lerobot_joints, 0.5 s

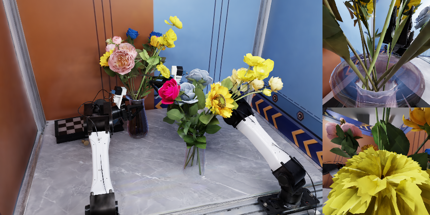R joints 24 153 117 83 -49 27, 508 57 288, 9 87 49, 96 -21 20, 27. L joints -3 149 97 80 73 -28, 546 120 160, 22 -96 14, -97 -22 2, 69. Camera -512 271 721, 85 -21 -48, -24 -97 0
{"right_j1.pos": 24.1, "right_j2.pos": 152.8, "right_j3.pos": 116.8, "right_j4.pos": 83.4, "right_j5.pos": -49.3, "right_j6.pos": 27.2, "right_grip.pos": 29, "left_j1.pos": -3.0, "left_j2.pos": 149.4, "left_j3.pos": 97.1, "left_j4.pos": 80.2, "left_j5.pos": 72.6, "left_j6.pos": -28.4, "left_grip.pos": 73}

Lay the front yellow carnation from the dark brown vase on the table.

{"right_j1.pos": 23.5, "right_j2.pos": 152.5, "right_j3.pos": 118.0, "right_j4.pos": 83.3, "right_j5.pos": -50.3, "right_j6.pos": 29.3, "right_grip.pos": 0, "left_j1.pos": -3.0, "left_j2.pos": 149.6, "left_j3.pos": 96.4, "left_j4.pos": 79.4, "left_j5.pos": 72.7, "left_j6.pos": -26.9, "left_grip.pos": 58}
